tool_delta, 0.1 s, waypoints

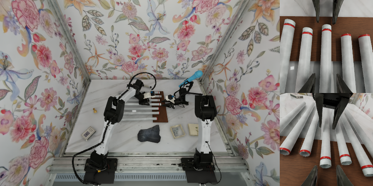R 199 854 585, -94 34 7, 1 -15 99, 32. L 72 843 586, 64 77 -2, 0 -2 -100, 36. Camera 887, 0 77 63, 100 0 0

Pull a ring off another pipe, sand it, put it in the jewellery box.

R497498509501500500501 L490500511499498500501
